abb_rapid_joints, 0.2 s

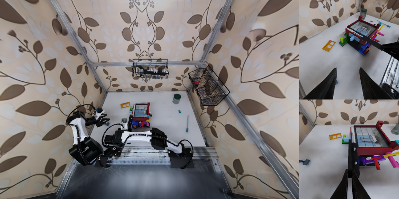R joints 86 132 120 -76 59 87, 174 138 172, 86 -4 -51, -4 -100 0, 8. L joints 40 67 60 -81 56 87, 223 315 224, 56 -61 -56, -74 -67 0, 51. Camera -140 -64 896, 64 2 -77, 1 -100 -2
T_ROB_R: MoveAbsJ [86.3,131.7,119.7,-76.0,59.3,86.7], vmax, fine, tool0;
T_ROB_R: g_MoveTo 8.1;
T_ROB_L: MoveAbsJ [40.1,66.7,59.6,-81.0,56.1,87.2], vmax, fine, tool0;
T_ROB_L: g_MoveTo 51.1;

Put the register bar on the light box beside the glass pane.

T_ROB_R: MoveAbsJ [86.3,131.0,117.3,-73.8,59.4,85.9], vmax, fine, tool0;
T_ROB_R: g_MoveTo 0.0;
T_ROB_L: MoveAbsJ [40.1,66.6,59.5,-81.0,56.1,87.2], vmax, fine, tool0;
T_ROB_L: g_MoveTo 51.6;
